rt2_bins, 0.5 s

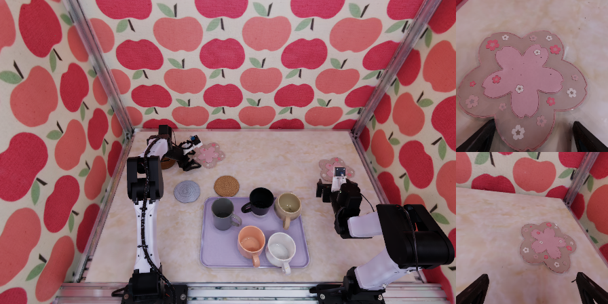R 380 -337 92, 92 -20 -35, -14 -97 18, 93. L 554 226 16, 26 -67 -69, -92 -39 3, 82. Camera -128 77 882, 64 0 -77, 0 -100 0

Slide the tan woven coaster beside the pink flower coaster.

0 128 128 128 128 128 128 0 81 102 139 139 128 95 57
